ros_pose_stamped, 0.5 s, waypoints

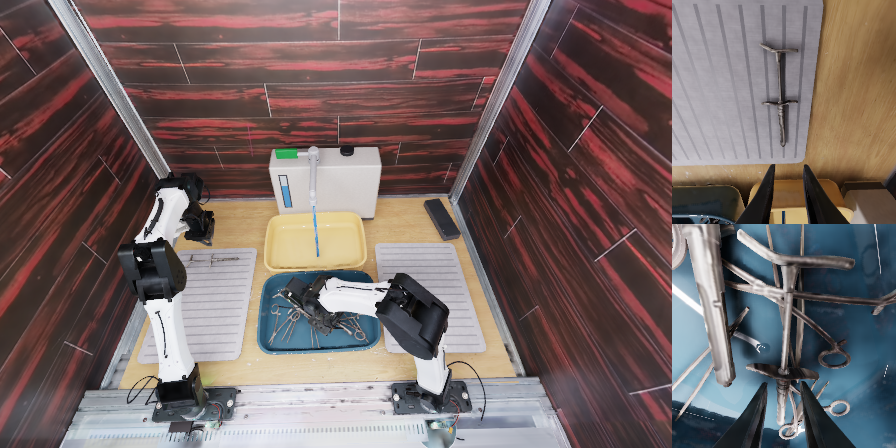R 212 -50 29, 20 -14 -97, 77 -58 24, 31. L 450 348 125, 3 0 -100, 100 2 3, 26. Camera -125 -57 894, 63 -1 -77, -3 -100 0
right_pose: {position: {x: 0.2118, y: -0.0498, z: 0.0288}, orientation: {x: 0.888, y: 0.443, z: 0.057, w: 0.107}}
right_gripper: {position: 0.0313}
left_pose: {position: {x: 0.4497, y: 0.3479, z: 0.1254}, orientation: {x: 0.700, y: 0.714, z: 0.010, w: 0.011}}
left_gripper: {position: 0.0262}

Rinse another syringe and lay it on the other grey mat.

right_pose: {position: {x: 0.2146, y: -0.0519, z: 0.0206}, orientation: {x: 0.891, y: 0.436, z: 0.051, w: 0.117}}
right_gripper: {position: 0.0319}
left_pose: {position: {x: 0.4506, y: 0.3480, z: 0.1261}, orientation: {x: 0.701, y: 0.713, z: 0.006, w: 0.008}}
left_gripper: {position: 0.0270}
